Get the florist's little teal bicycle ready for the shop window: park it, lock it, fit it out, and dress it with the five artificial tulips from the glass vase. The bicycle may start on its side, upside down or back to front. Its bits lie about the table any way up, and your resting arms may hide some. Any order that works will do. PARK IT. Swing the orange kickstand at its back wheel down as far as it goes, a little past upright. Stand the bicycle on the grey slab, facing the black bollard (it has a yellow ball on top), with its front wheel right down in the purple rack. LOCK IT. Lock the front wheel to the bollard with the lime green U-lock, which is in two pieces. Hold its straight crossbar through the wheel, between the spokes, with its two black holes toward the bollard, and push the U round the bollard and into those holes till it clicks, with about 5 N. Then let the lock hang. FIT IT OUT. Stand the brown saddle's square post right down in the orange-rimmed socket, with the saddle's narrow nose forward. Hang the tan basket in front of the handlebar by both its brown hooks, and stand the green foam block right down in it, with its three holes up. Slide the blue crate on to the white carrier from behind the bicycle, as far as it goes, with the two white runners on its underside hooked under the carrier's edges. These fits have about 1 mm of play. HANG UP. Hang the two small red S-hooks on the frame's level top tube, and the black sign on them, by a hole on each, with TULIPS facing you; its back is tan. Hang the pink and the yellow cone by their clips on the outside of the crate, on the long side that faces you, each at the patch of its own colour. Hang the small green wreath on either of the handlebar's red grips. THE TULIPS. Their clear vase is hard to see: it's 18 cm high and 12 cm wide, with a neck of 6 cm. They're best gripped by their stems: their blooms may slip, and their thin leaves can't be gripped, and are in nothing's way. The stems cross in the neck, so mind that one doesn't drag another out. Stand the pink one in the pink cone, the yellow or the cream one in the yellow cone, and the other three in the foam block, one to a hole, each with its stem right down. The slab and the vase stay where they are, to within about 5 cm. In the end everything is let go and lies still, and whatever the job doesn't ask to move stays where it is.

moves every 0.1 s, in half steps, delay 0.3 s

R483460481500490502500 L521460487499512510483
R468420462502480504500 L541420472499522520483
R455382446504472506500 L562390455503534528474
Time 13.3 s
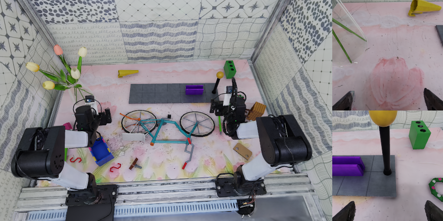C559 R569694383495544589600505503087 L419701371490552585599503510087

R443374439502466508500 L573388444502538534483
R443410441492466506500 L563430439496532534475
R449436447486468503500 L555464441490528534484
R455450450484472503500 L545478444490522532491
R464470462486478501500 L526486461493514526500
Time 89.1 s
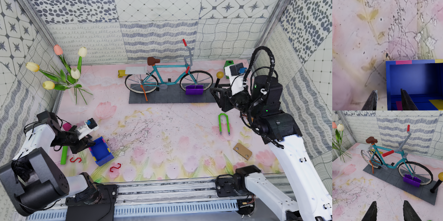C559 R545634355446538575584517551030 L419697328543586528555500417028

L510524503
L508522502
L506520500
L506518498
L504516496
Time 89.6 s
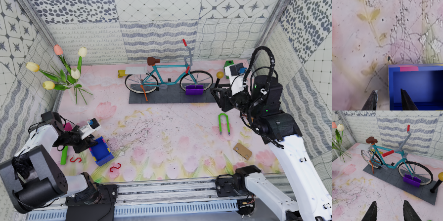C559 R545634355446538575584517551030 L420700330543586529556500417028

L504512496
L504512496
L504512494
L504512494
L504510494
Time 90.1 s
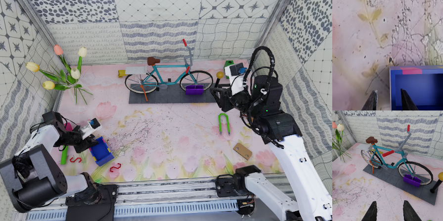C559 R545634355446538575584517551030 L420701330542586530556501417028

L502506498
hold
hold
hold
L500500498500500500471
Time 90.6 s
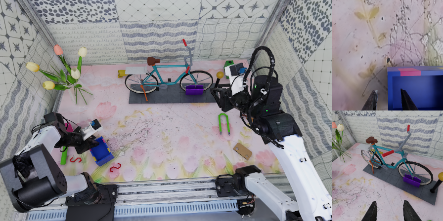C559 R545634355446538575584517551030 L421703330542586529557500418028

L500500498500500500471
L500500498500500500488
hold
L500500500500500500495
L500500500500500500495
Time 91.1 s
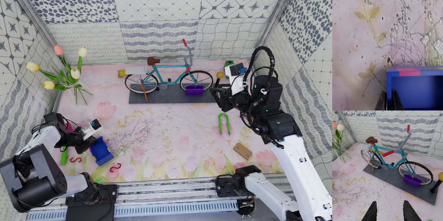C559 R545634355446538575584517551030 L421703330542586529557500418005

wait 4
L500482500
L500464500
L500448500
L498432504
L498444506
L502462502
L504480500
L502482502
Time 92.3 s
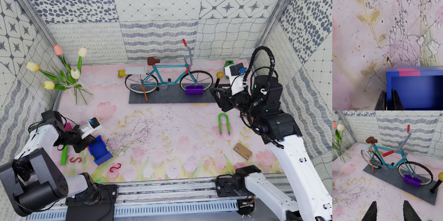C559 R545634355446538575584517551030 L421698330542586529557500418005

L500482506
L498482508
L497482510
L498486508
L500494504
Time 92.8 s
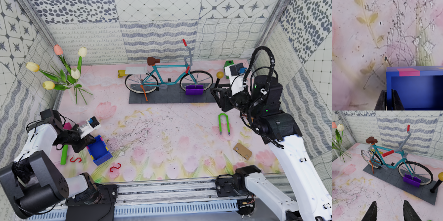C559 R545634355446538575584517551030 L421696329542586527557498418005

hold
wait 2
L494474534498484502495
L487450565496468504495
L483422595496456506495
L483414603492448504495
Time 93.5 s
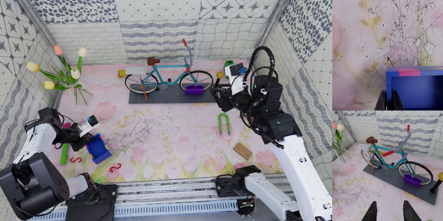C559 R545634355446538575584517551030 L421694330541586529557500418005

L487416601490446501495
L491418598488444501495
L493420598488444501495
L495420598488446503495
L495424602490446503495
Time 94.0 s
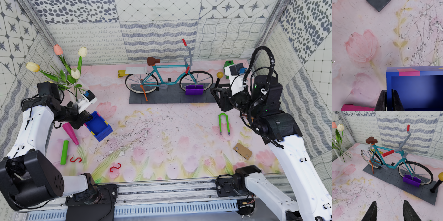C559 R545634355446538575584517551030 L421675349533586538573503432005

L497428604492446504495
L495448596494448502495
L496464586494452502495
L494476578494456502495
L491488560494466504495
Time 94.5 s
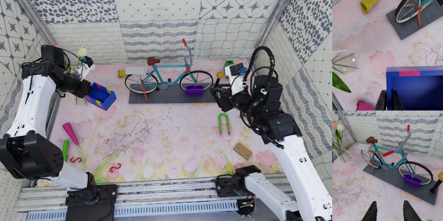C559 R545634355446538575584517551030 L424655371521587544589502454005

L491498566498466504495
L492506574500464504495
L496508588502462504495
L494510578504468504495
L491522564504470504495
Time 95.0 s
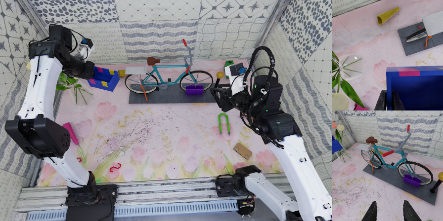C559 R545634355446538575584517551030 L426649384513588546596500473005

L487528551504474504495
L487528553506476504495
L489526558508480504495
L489520558510482507495
L489514554512484507495
